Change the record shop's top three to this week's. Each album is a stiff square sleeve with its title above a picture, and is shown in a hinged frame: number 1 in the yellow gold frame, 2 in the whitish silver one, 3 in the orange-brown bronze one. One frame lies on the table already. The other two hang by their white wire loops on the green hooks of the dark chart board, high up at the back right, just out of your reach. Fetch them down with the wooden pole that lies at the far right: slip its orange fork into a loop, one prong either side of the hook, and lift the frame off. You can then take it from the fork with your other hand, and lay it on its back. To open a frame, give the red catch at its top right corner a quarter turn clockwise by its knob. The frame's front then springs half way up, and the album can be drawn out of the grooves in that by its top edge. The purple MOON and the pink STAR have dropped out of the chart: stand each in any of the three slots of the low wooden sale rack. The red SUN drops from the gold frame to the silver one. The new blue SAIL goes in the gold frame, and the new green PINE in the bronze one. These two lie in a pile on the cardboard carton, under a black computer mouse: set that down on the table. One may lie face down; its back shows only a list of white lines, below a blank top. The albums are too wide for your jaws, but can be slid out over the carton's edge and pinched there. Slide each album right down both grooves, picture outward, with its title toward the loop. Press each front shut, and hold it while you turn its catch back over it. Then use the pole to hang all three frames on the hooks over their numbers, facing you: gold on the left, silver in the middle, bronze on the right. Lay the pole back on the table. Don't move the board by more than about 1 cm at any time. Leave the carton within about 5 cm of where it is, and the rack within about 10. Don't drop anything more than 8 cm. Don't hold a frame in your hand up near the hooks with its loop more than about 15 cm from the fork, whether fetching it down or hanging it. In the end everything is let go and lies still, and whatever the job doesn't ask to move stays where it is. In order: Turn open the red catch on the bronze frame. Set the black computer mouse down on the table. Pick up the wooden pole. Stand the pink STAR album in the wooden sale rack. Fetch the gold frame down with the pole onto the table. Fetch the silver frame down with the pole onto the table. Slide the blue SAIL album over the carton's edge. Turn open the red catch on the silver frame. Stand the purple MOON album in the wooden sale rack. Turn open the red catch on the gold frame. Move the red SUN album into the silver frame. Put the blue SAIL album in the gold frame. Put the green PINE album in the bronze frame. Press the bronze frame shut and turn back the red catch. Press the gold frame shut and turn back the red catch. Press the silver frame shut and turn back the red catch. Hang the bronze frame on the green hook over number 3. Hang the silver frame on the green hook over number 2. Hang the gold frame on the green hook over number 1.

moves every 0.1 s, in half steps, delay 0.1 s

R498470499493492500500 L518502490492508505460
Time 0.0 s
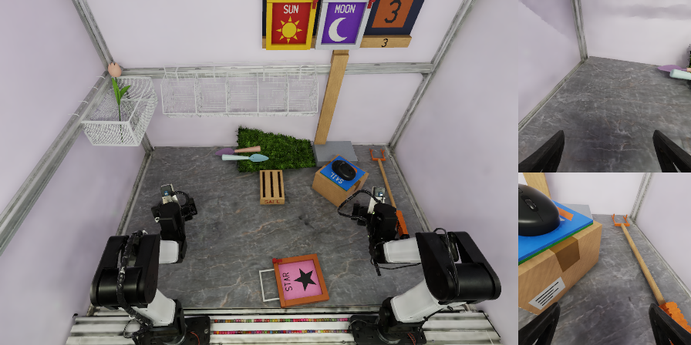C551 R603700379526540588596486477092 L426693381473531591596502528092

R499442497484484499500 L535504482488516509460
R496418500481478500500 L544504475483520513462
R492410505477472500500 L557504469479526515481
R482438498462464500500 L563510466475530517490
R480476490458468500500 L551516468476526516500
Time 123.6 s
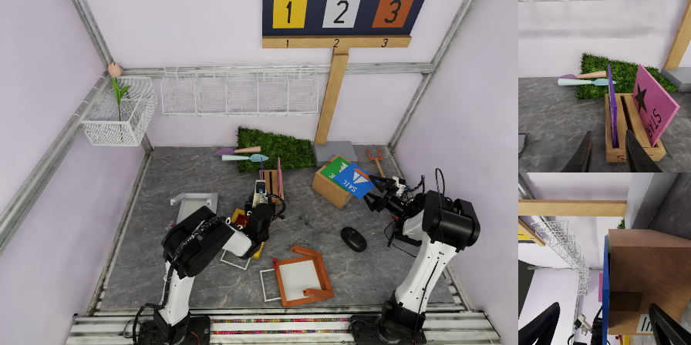C551 R601693396434501575501600500092 L502690388503518598600504497033

L460530447446510511500
L457536445443512512500
L450542441440512513500
L449544438440512513500
L453542436440512513500
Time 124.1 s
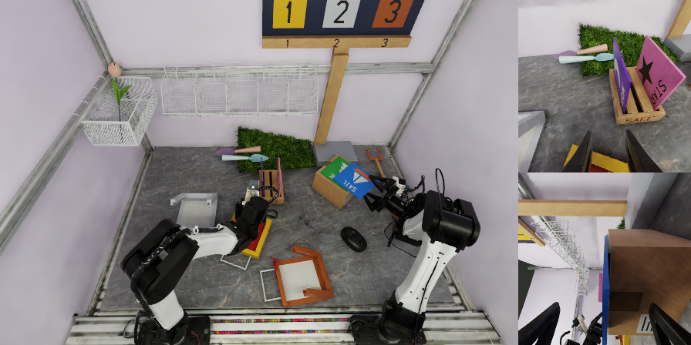C551 R601693396434501575501600500092 L496691379507546588599507488033

L456532438442512511500
L460520440444512510500
L461512441445512508500
L460512440445512508500
L457512436445512508500
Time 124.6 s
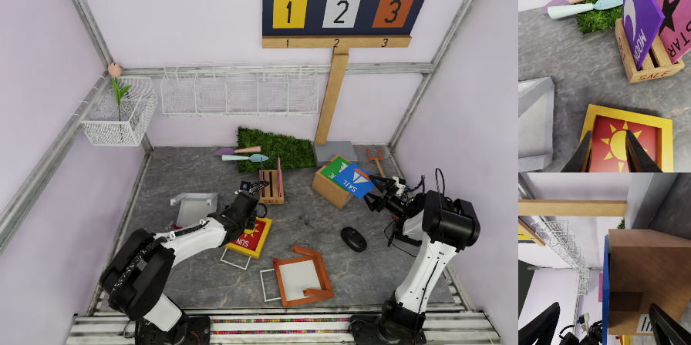C551 R601693396434501575501600500092 L487697370508574567598508480033

L457512433445514508500
L458508431447514510500
L459504433447516510500
L458502434447516510500
L460506435448516508500
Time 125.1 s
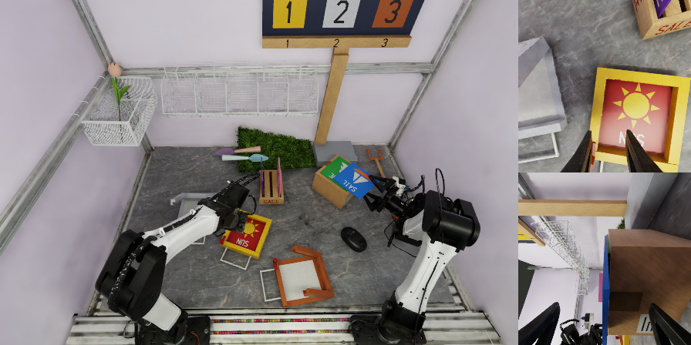C551 R601693396434501575501600500092 L479699361506592539596505473033

L463512437453514508500
L469514441457514509500
L478508456468512506500
L483502466475510503500
L485500472479508503500
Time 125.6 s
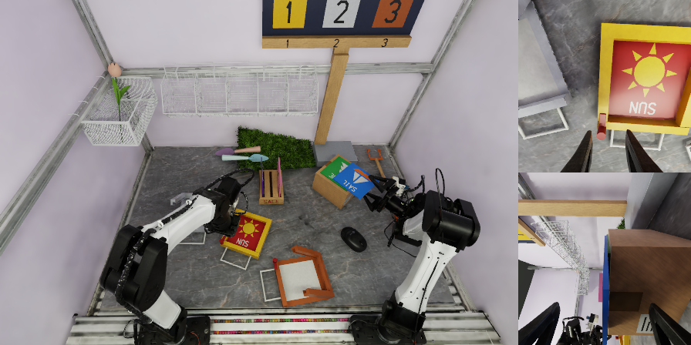C551 R601693396434501575501600500092 L473701353504599516594502467033

L484500473479506503500
L484500473479506503500
L483498475479506503500
L483498475479506503500
L488496478485506502500
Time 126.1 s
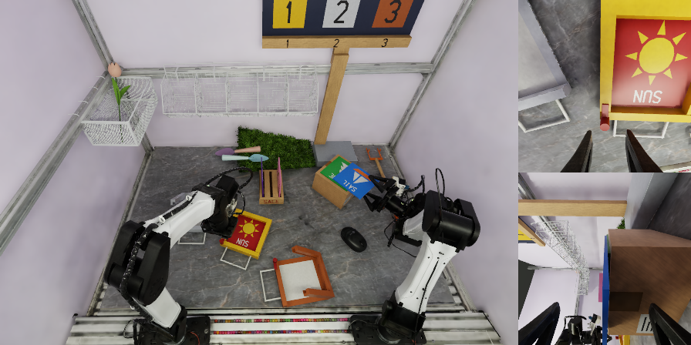C551 R601693396434501575501600500092 L471702351503600506594500465033

L492496483489504503500
L495496485492504502500
L496496488494502501500
L496496491
L496496491
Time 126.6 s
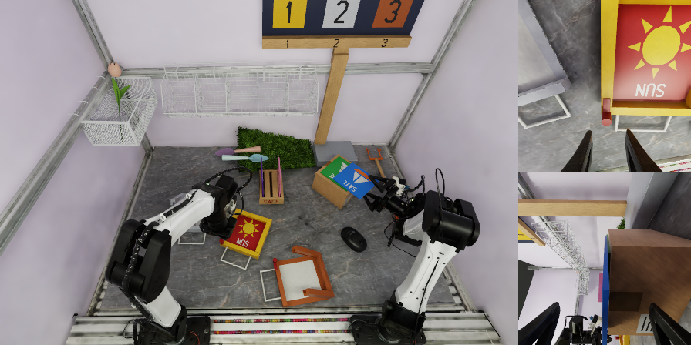C551 R601693396434501575501600500092 L470702349502600502593499464033

L497496493
L498496496
hold
hold
hold
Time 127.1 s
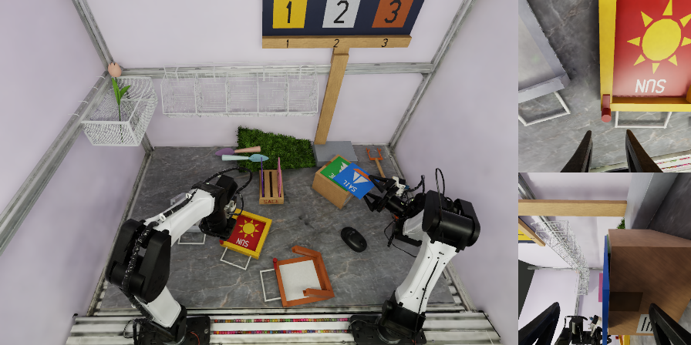C551 R601693396434501575501600500092 L470702348501600500593499463033

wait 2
L498514499501500498500
L496528495504502498500
L495528492
L495532492
L500526500507500497500
L499524502507500497500
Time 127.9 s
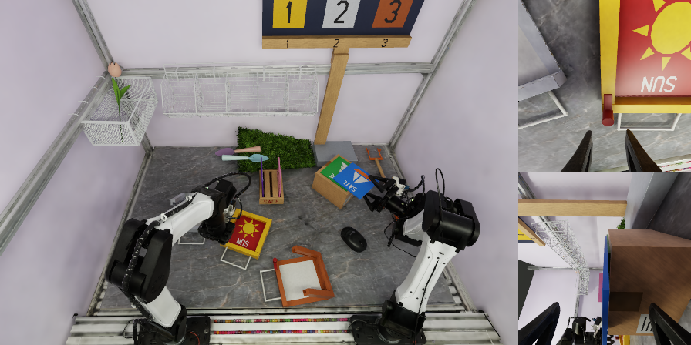C551 R601693396434501575501600500092 L469706346501600499593499462033

L500520500507500497500
L501518503
L501518503
L502520501
L500524500
